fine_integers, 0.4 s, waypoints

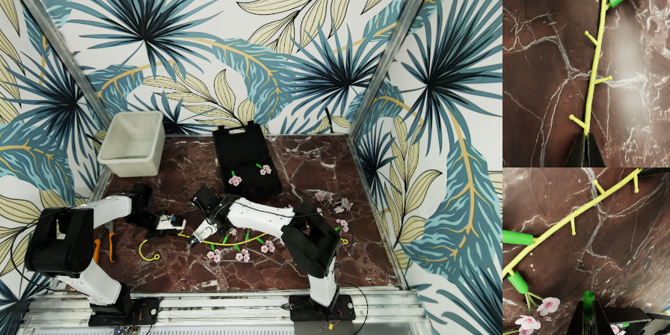R 265 41 71, 30 24 -92, 65 65 39, 9. L 248 194 15, -6 -56 -83, -99 11 0, 5. Camera -99 -74 880, 60 -2 -80, -2 -100 1
26541,4058,7051,11205,26839,5166,945,24811,19392,1464,17666,-19735,5423,458

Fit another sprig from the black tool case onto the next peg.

25581,5299,4797,9906,26735,5850,328,24234,20037,516,17867,-19806,4912,0
